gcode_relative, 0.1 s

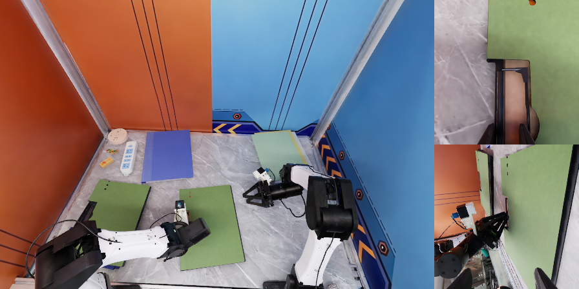R 297 -176 105, -5 94 -35, 1 -35 -94, 55. L 222 74 20, 58 5 -81, 10 -99 1, 22. Camera -56 -40 835, 65 -2 -76, -2 -100 1

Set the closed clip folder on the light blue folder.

T1 G91 G1 X0.0 Y0.0 Z0.0 A0.0 B0.0 C0.0 S55.8
T2 G91 G1 X0.0 Y0.0 Z0.0 A0.0 B0.0 C0.0 S21.5
